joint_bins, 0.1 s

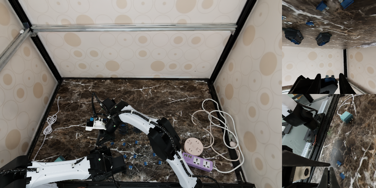R joints 48 129 110 -60 -54 -41, 218 134 144, -52 63 -58, 84 26 -47, 4. L joints -73 85 49 -55 -55 89, 200 127 133, 78 25 -57, -31 95 -1, 30. Camera -100 -74 929, 62 -1 -79, -2 -100 -1

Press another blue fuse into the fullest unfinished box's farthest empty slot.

128 128 128 128 128 128 0 128 129 129 127 128 128 188
